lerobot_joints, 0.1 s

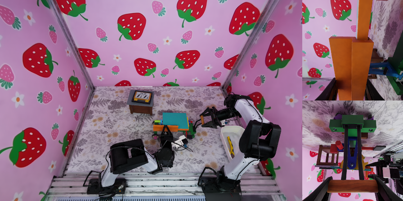R joints -13 100 80 -80 -49 75, 309 -245 168, 8 76 -65, -100 7 -3, 68. L joints -74 115 41 82 -72 98, 261 -20 158, 100 -2 2, 2 0 -100, 41. Camera -122 61 885, 64 0 -77, -1 -100 -1
{"right_j1.pos": -12.7, "right_j2.pos": 100.0, "right_j3.pos": 79.7, "right_j4.pos": -80.2, "right_j5.pos": -48.7, "right_j6.pos": 75.2, "right_grip.pos": 73, "left_j1.pos": -74.1, "left_j2.pos": 115.1, "left_j3.pos": 41.5, "left_j4.pos": 82.2, "left_j5.pos": -72.3, "left_j6.pos": 97.9, "left_grip.pos": 44}

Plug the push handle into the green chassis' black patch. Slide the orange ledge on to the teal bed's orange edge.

{"right_j1.pos": -12.5, "right_j2.pos": 100.8, "right_j3.pos": 79.9, "right_j4.pos": -81.6, "right_j5.pos": -49.3, "right_j6.pos": 75.4, "right_grip.pos": 29, "left_j1.pos": -74.0, "left_j2.pos": 115.1, "left_j3.pos": 41.1, "left_j4.pos": 82.4, "left_j5.pos": -72.0, "left_j6.pos": 97.8, "left_grip.pos": 40}
